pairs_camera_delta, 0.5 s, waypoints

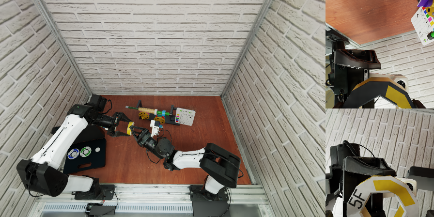R -146 111 684, -81 -56 18, -9 42 90, 93. L -172 99 691, 83 34 45, 13 -89 44, 66. Camera 881, 0 -63 -78

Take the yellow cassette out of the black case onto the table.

R: position x=-6 y=-7 z=+4 rotation rx=+0.8 ry=+1.0 rz=+0.4 grip=+1 | L: position x=+0 y=+0 z=+0 rotation rx=-0.1 ry=+0.0 rz=+0.0 grip=-7
